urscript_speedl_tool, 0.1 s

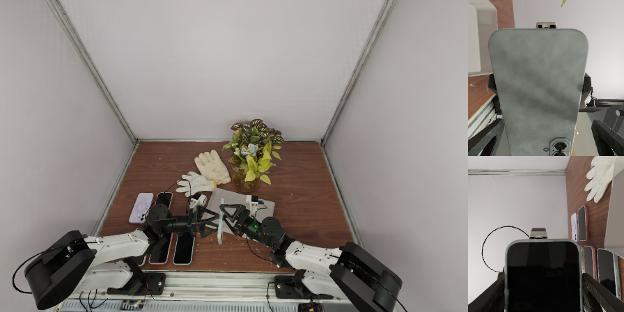R -50 687 316, -85 3 52, 3 100 -2, 76. L -78 678 276, 100 1 3, 1 -100 0, 94. Camera 880, -2 76 65, 100 2 0

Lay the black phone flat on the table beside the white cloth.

speedl(in_tool([0.000, 0.000, 0.000, 0.00, 0.00, 0.00]), a=5) # right
rq_move(161) # right
speedl(in_tool([0.000, 0.001, 0.003, 0.00, 0.00, 0.00]), a=5) # left
rq_move(1) # left
